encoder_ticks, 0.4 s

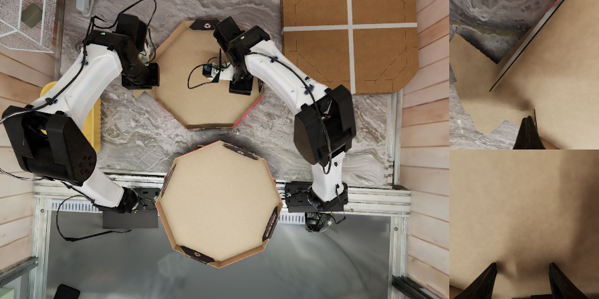R joints 33 131 105 -63 1 -50, 370 -68 15, 0 0 -100, 99 -14 0, 60. L joints -12 116 85 -59 0 -13, 368 223 29, -1 1 -100, 1 -100 -1, 0. Camera 139 -13 739, 2 0 -100, -3 -100 0
2421,3541,3237,1332,2057,1482,60,1909,3372,3012,1378,2047,1901,0

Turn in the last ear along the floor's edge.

2425,3558,3232,1347,2060,1486,60,1969,3361,3028,1354,2045,1960,0
